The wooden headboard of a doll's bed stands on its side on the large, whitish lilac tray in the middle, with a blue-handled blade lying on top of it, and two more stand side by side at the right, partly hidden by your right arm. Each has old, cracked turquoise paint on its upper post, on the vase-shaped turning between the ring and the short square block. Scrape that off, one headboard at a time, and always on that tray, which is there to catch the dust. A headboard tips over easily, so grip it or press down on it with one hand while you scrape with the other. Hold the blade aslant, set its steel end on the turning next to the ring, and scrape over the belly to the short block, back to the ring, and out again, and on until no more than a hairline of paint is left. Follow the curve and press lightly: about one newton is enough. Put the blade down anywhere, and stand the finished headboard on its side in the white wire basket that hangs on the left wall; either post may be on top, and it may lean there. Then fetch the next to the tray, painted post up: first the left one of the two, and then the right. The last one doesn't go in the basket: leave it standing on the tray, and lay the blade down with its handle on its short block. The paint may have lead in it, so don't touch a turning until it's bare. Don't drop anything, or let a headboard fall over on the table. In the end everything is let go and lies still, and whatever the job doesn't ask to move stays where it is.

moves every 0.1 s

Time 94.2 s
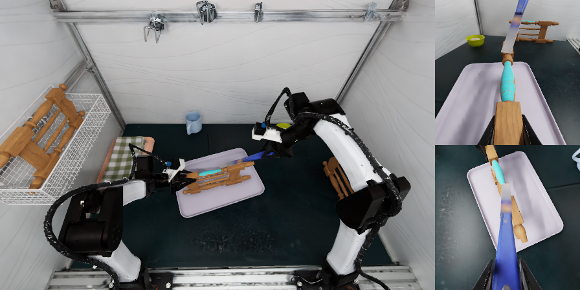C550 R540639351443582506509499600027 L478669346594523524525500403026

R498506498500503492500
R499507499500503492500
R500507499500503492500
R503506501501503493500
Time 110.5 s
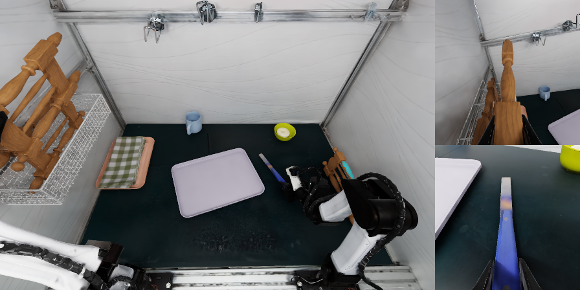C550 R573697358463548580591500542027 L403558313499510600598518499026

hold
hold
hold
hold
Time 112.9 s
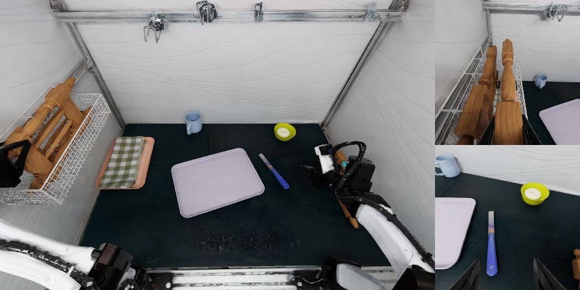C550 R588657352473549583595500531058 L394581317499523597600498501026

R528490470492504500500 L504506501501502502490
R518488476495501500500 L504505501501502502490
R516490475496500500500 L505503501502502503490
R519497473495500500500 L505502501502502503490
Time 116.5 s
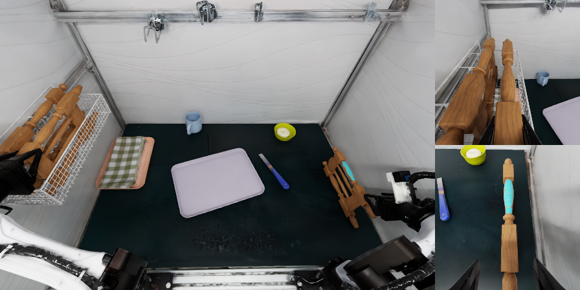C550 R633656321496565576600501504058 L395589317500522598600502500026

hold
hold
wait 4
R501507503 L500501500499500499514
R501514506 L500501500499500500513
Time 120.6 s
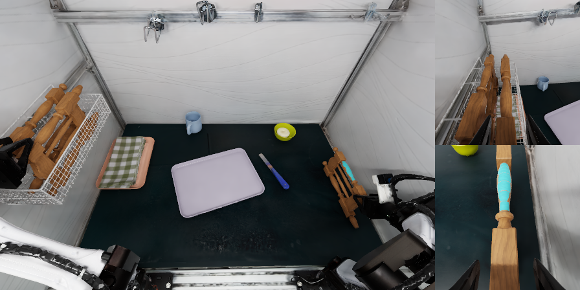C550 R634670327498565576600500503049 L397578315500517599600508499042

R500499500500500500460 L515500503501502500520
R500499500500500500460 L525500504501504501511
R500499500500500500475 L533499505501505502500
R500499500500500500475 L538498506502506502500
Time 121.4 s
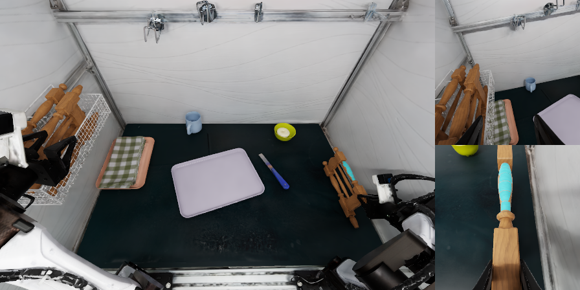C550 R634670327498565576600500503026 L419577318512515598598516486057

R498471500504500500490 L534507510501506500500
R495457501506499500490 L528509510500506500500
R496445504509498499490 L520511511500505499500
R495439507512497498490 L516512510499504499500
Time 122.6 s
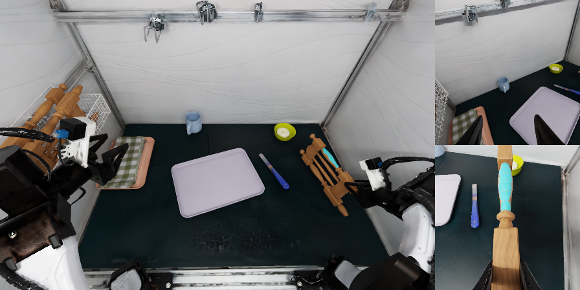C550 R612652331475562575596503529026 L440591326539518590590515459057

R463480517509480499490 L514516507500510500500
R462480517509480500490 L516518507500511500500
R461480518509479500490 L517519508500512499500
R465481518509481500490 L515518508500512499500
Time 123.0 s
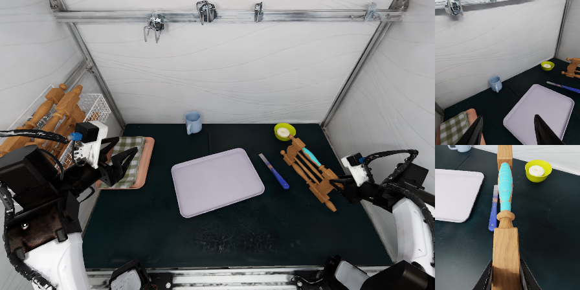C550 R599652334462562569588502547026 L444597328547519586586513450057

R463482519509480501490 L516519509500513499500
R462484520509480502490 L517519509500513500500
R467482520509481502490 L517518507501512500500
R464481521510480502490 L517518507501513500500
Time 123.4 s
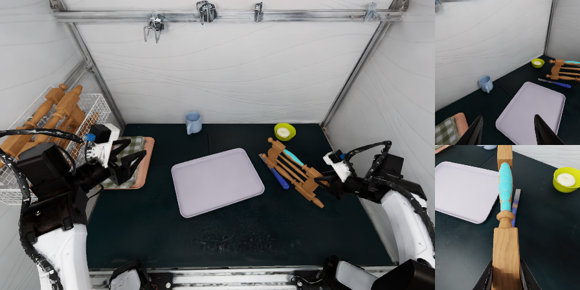C550 R588653337449562559578504563026 L447603331556521580580511441057

R462481522510479502490 L517519507501513499500
R465481521510481502490 L517516506501513499500
R461482521510480503490 L518519506500513499500
R461482522509480503490 L518519506500514499500
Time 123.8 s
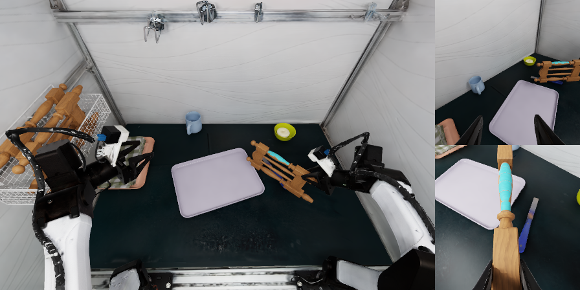C550 R577653340440563549565504576026 L451609334564522573574508433057

R465481521510481504490 L517518504501513499500
R461482522509480504490 L518518504501513499500
R459483521509479505490 L519520504501514499500
R462483519508481505490 L518517504501513499500
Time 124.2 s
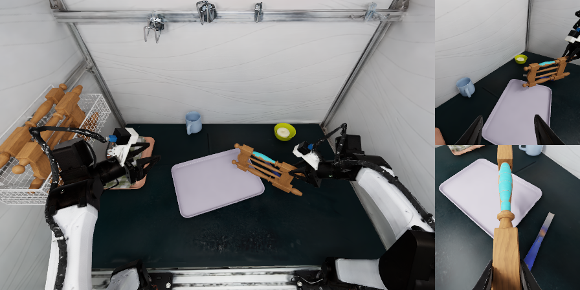C550 R565653344432563538550503586026 L454615337572523566566507425057

R459483518508480506490 L518520504500513499500
R458484517507479506490 L519520504500514499500
R461484516506481506490 L518518503501513499500
R457486514505479507490 L518520503500514498500
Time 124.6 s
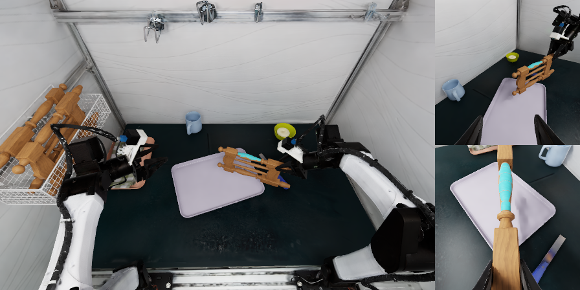C550 R554653349427563526534500594026 L458621339578524557558505419057

R456489512504479507490 L519521503500514498500
R460489512503480507490 L518518502500513498500
R458492511503479507490 L518520502500514498500
R457494510502479507490 L519520501500514498500
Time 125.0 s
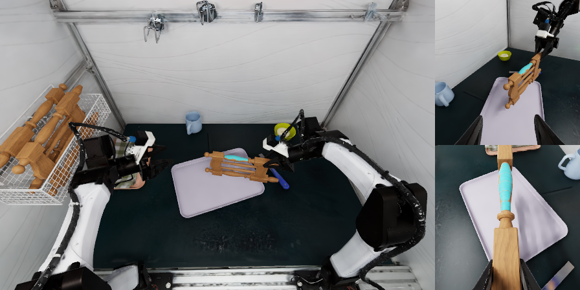C550 R543654353424564513516499599026 L462627342584524548549504413057

R460494509501480507490 L518519500500513498500
R459498507500480507490 L518517500500513497500
R462499505499481506490 L517514499500513497500
R464499505499482506490 L517513500500513497500
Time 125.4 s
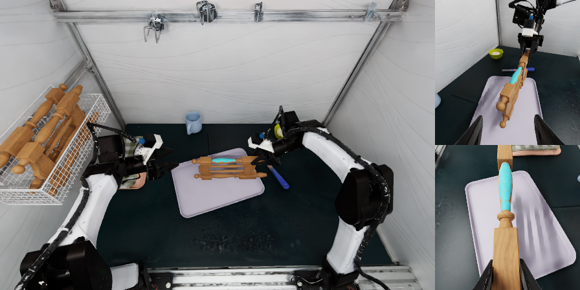C550 R532657357424565499498499600026 L466634344589525539540502408057

R471498501499485507490 L514508498500511497500
R477497499498488507490 L512504497500509497500
R480496498497490507490 L511501495500508497500
R481495500497490507490 L511501496500508497500
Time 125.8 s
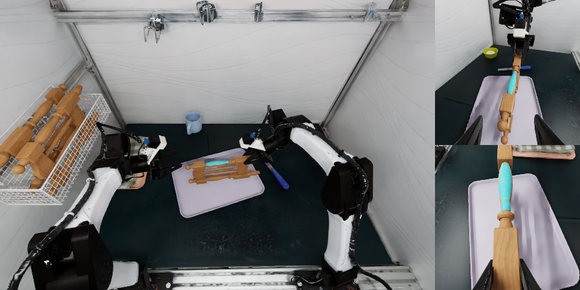C550 R526658359425566492487498599026 L467637345591525534534502406057

R481496500497491507490 L510502496499507497500
R483497498497492507490 L509501495499506497500
R485496497496493507490 L509501495499506496500
R485495497496493507490 L509500495499506496500
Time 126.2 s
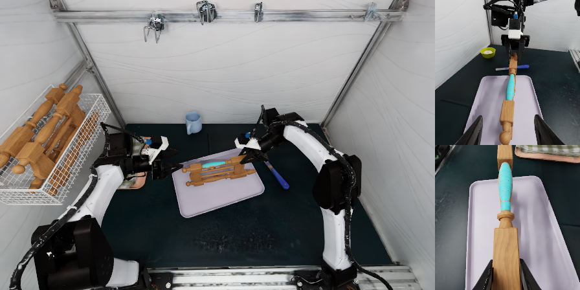C550 R523660360426566487481498598026 L468639346592525531531502405057

R485495498496494507490 L509500496498506496500
R486496497496494507490 L509499496498505497500
R489496496496496507490 L508498495498505497500
R491495496496497507490 L507497494499504497500
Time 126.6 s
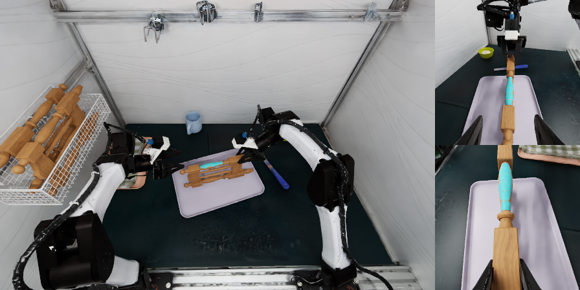C550 R520660360427566485478498597026 L469639346592525529530502404057

R493494496496498507490 L506497494498504496500
R493494496496498507490 L506497494498504496500
R493494496496498507490 L506497494498503496500
R493494496496498507490 L505498495498503497500
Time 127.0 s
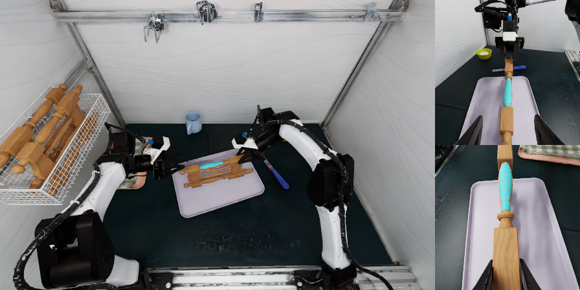C550 R520660360426566484477498597026 L470639345593524527528501404057

R493494497496498507490 L504498497
R494494498497498506490 L502499498
R496494498498499504490
R498496498499499503490
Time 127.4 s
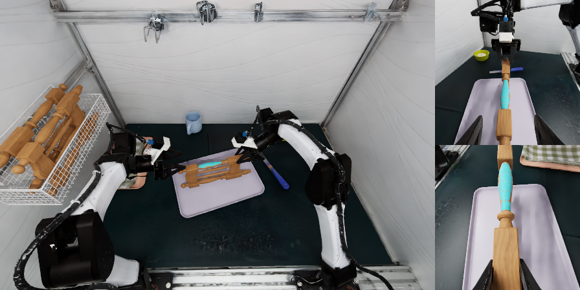C550 R519659359424562481476500597026 L471639345594522525526500404057

R499497498
hold
hold
hold
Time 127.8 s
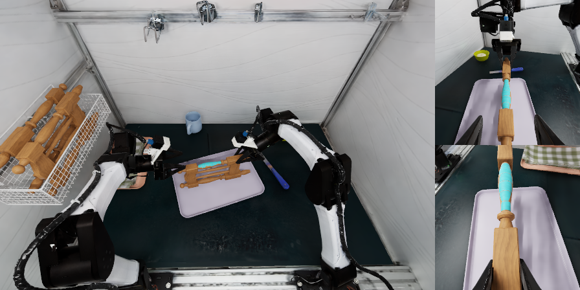C550 R519659359423560480475500597026 L471638345594522525526500403057

hold
R502508500501501498490
R503515499502500497490
R503516499502500497490
R503514500504500497490
R502511502506500497490
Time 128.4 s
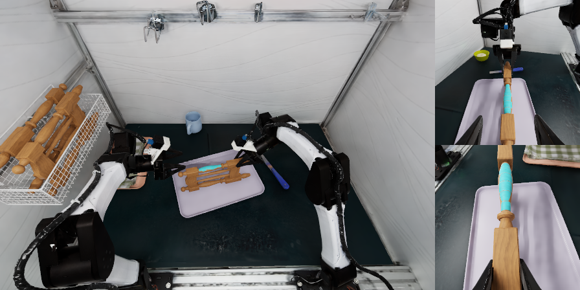C550 R519664358423561479475503597026 L471638345594522525526500403057

R503511501506500496490
R503507501506500496490
R503505502507500496490
R503505503506501497490
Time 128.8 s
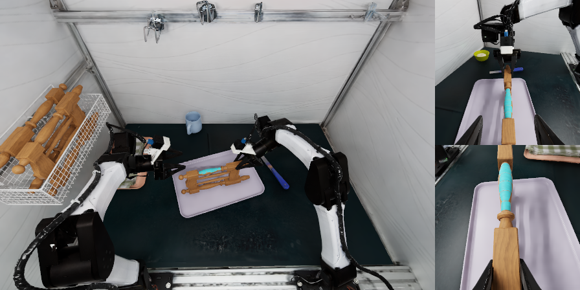C550 R519668358424561478475503597026 L471638345594522525526500403057

R504505502506501497490
R504504502506501497490
R504504503506501496490
R504504503505501496490
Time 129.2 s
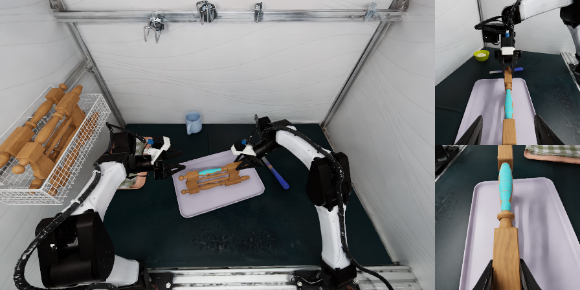C550 R519668357423561479475502597026 L471638345594522525526500403057

R504504503505501496490
R504504503504501496490
R504504503504501496490
R504504503504501496490
R504504503504501496490
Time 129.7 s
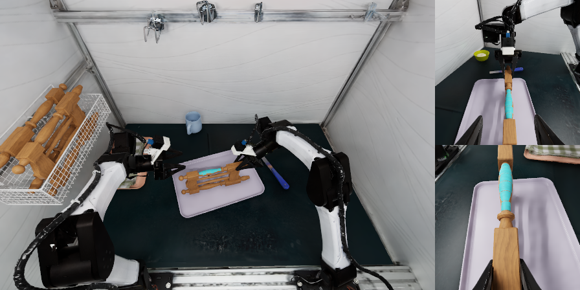C550 R519668357423561480475501597026 L471638345594522525526500403057

R504504503504501496490
R504504504503501496490
R504503504502501497490
R503503503
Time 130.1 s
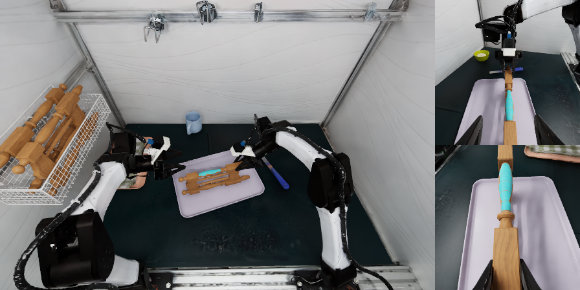C550 R518669357425563481475499597026 L471638345594522525526500403057

R502503502
R502502502
R502502502
R502502502
R502502501
R502502501
R502502501
R502502501
R502502501
R502502501
R501502501
R501502501
hold
R501501501500500499533
R501501501500500500533
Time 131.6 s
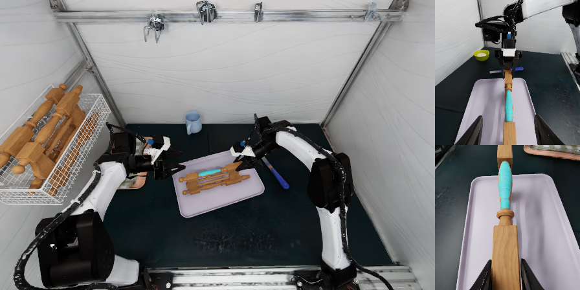C550 R519669358426565483475498597043 L471639345594522526526500404057

R500501500499500500528
R496497496498499502500
R493496494498498503500
R494496495498498503500
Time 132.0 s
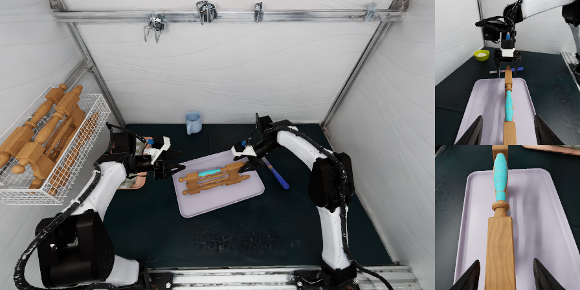C550 R521670359427566484476497597057 L471639345594522526526500404057

R495497495498499503500
R496498495497499503500
R505487497497499502500 L500501500
R514476500497499502500 L500503500
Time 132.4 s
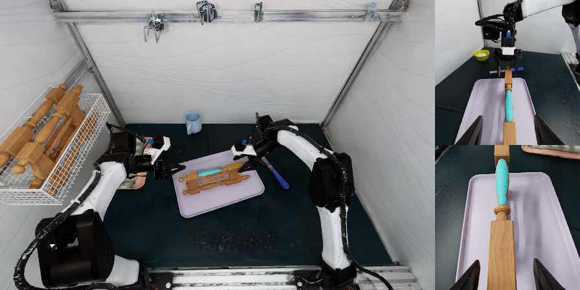C550 R520667359426565483475497597057 L471639345594522526526500404057

R524469503498502502500 L500504500
R532470502498506502500 L500505500
R534478499496508500500 L500506500
R531482494498514502500 L501508499
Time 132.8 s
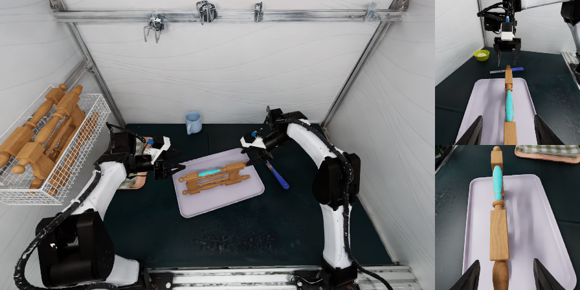C550 R529661362424564487481498598057 L471639345594522526526500404057

R527484490501518504500 L501509499
R526488490503523505500 L501512498
R524488502507526506500 L501512498
R523491509508528507500 L501513498
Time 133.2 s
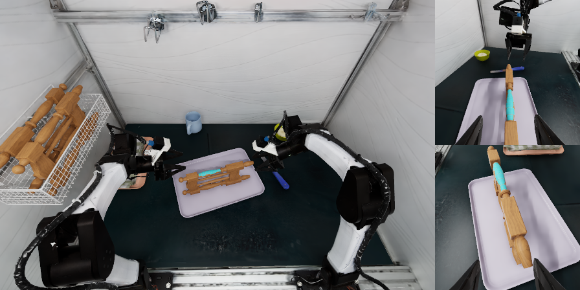C550 R537660355421562501502500600057 L471640345594522526526501404057

R523494511508529507500 L501513498
R524494512508530507500 L501514498
R525492513508530507500 L501515498
R527491515509531506500 L501515498
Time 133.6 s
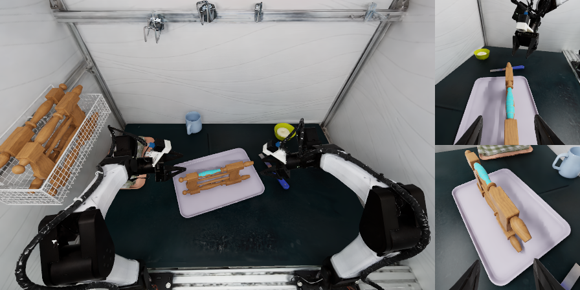C550 R544661353421556523528500596057 L471642345594522526526501404057

R529492515509531505500 L501515498
R530494514509532504500 L501515498
R531493514509532504500 L501515498
R532493513509533504500 L501516498
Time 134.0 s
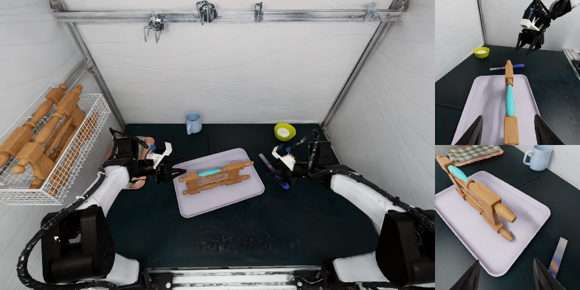C550 R551663352428553545553500585057 L471645345594522526526501404057

R534491514509533504500 L502516498
R535491513509533504500 L502516498
R536491513509534505500 L502515498
R539501511509534505500 L501514498
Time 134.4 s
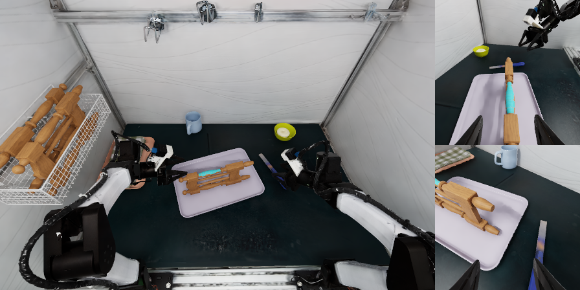C550 R559664351441549564573500568057 L471649345594522526526502403057

R542509509509534505500 L501514498
R535505510508526503500 L501512497
R530508511509520502500 L501511497
R527509513511515501500 L501510497
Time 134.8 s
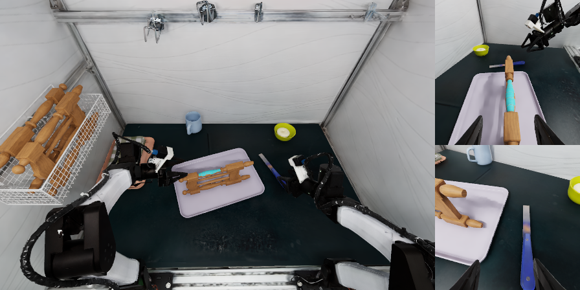C550 R567671351453548574585503552057 L471650345594522526526502403057

R526519509510513501500 L501510497
R522519507508511501500 L501510497
R518511509509509500500 L501510497
R516502511511507499500 L501510497
